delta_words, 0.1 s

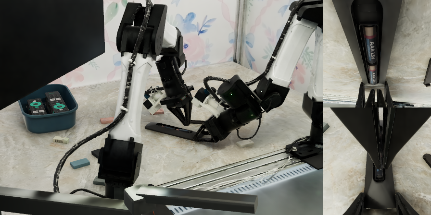R 121 622 1230, -70 61 37, 47 0 88, 43. L 79 591 1256, 34 93 -14, 46 -4 89, 0. Camera 639, 1 40 92, 100 -1 0

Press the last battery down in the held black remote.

R close 11 L left 2 down 4 near 3 tipnear 1
